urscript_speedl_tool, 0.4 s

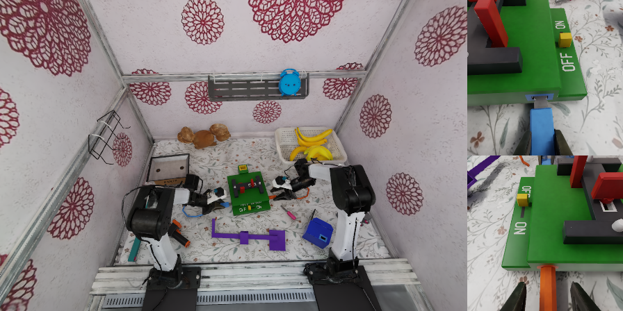R 184 838 454, -81 56 -14, -17 1 99, 41. L -70 851 409, 80 59 9, 11 0 -99, 21. Camera 881, -1 77 64, 100 2 0

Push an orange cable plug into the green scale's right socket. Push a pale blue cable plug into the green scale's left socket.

speedl(in_tool([0.019, 0.002, -0.045, 0.00, 0.01, 0.00]), a=5) # right
rq_move(138) # right
speedl(in_tool([0.006, -0.002, 0.006, 0.00, 0.00, 0.00]), a=5) # left
rq_move(255) # left
